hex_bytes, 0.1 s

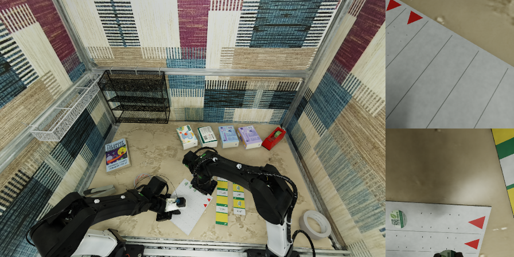R 44 778 341, 1 100 -3, 85 -3 -53, 12. L -75 818 263, 66 75 -2, -3 1 -100, 0. Camera 834, -1 72 69, 100 1 0

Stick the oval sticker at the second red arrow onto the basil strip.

7B889E8047FB800743EE9800800800800800800FFF
